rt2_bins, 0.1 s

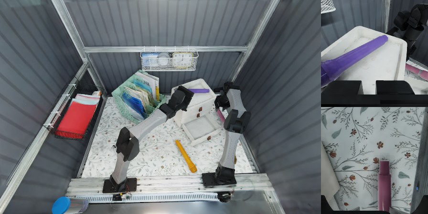R 467 -452 81, 23 -3 -97, 5 -100 4, 53. L 414 -147 254, 64 -69 -34, -74 -68 -1, 0. Camera -107 54 899, 62 -3 -79, -6 -100 -1

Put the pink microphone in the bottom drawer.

0 129 128 123 128 130 129 72 128 128 128 128 128 128 255
